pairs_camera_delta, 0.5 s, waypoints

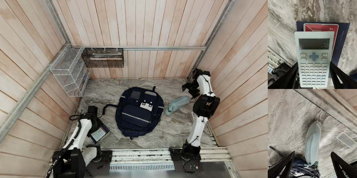R 465 46 939, -2 60 80, 52 69 -51, 93. L -294 306 818, -17 57 81, 67 -54 52, 78. Camera 888, 0 -63 -78

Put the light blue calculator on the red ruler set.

R: position x=+0 y=+0 z=+0 rotation rx=+0.1 ry=+0.0 rz=+0.0 grip=+1 | L: position x=+1 y=-5 z=+19 rotation rx=+3.7 ry=+2.6 rz=+1.8 grip=-11
